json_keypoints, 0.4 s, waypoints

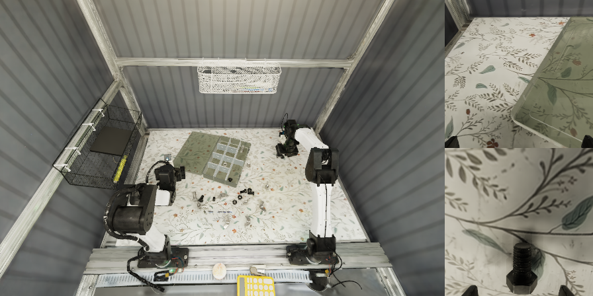R 501 -298 30, 12 2 -99, 7 -100 -1, 61. L 399 327 81, 89 19 -42, 16 -98 -9, 94. Camera -129 71 877, 63 -1 -77, -2 -100 0
{"right": {"points": [486.8, -300.2, 149.6, 498.2, -257.4, 31.0, 503.9, -338.0, 29.9]}, "left": {"points": [291.9, 304.3, 130.6, 408.1, 270.6, 75.6, 389.4, 382.6, 85.8]}}

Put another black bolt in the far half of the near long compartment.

{"right": {"points": [490.2, -300.1, 134.7, 502.6, -258.2, 15.7, 507.8, -339.8, 15.6]}, "left": {"points": [291.9, 304.3, 130.5, 408.2, 270.7, 75.7, 389.4, 382.7, 85.9]}}
